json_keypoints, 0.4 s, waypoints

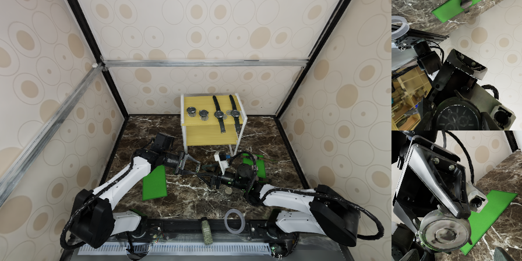R 197 18 210, 33 94 -7, 79 -31 -53, 67. L 207 48 229, -10 -93 -37, 84 -27 47, 43. Camera -119 53 876, 64 0 -77, 0 -100 1
{"right": {"points": [157.5, -94.8, 219.0, 162.3, 32.0, 233.5, 230.9, 4.6, 187.0]}, "left": {"points": [218.5, 159.4, 272.6, 233.5, 39.7, 243.4, 180.2, 57.0, 213.7]}}

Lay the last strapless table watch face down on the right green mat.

{"right": {"points": [162.7, -81.4, 230.2, 167.5, 44.7, 250.5, 237.7, 18.8, 204.3]}, "left": {"points": [218.3, 159.3, 272.9, 231.2, 40.3, 242.3, 182.3, 56.3, 215.1]}}
